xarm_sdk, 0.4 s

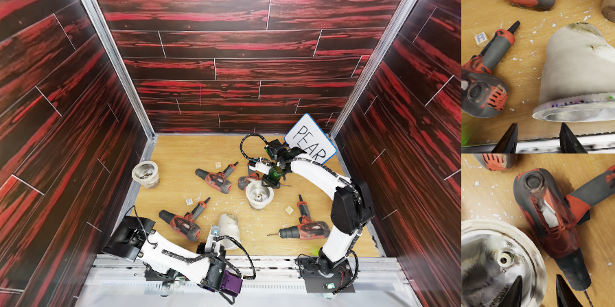R 327 -94 122, 12 28 -95, 87 -50 -4, 34. L 69 141 89, 71 2 -70, -13 -98 -16, 40. Camera -134 62 897, 63 0 -78, 0 -100 -1
right.set_servo_cartesian([326.5, -93.8, 122.3, -177.7, -17.8, 59.5])
right.set_gripper_position(307)
left.set_servo_cartesian([69.4, 140.7, 88.6, -166.9, -43.8, -16.6])
left.set_gripper_position(363)

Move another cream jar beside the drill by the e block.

right.set_servo_cartesian([342.1, -88.2, 113.4, -180.4, -20.5, 60.4])
right.set_gripper_position(309)
left.set_servo_cartesian([83.8, 134.7, 76.9, -169.2, -44.4, -15.8])
left.set_gripper_position(367)
